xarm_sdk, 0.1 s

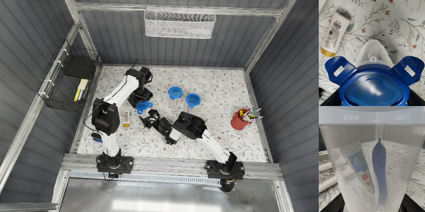R 309 165 42, 67 74 -2, 74 -67 1, 71. L 318 177 154, 0 -1 -100, 66 -75 0, 86. Camera -190 39 1001, 50 3 -86, 5 -100 -1
right.set_servo_cartesian([308.5, 165.4, 41.6, 167.4, -88.6, 60.7])
right.set_gripper_position(629)
left.set_servo_cartesian([317.9, 176.6, 153.8, 179.9, 0.3, 41.1])
left.set_gripper_position(766)

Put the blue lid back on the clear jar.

right.set_servo_cartesian([308.5, 165.4, 41.8, 166.7, -88.6, 61.5])
right.set_gripper_position(268)
left.set_servo_cartesian([317.8, 177.6, 161.6, 180.3, 0.0, 41.0])
left.set_gripper_position(850)
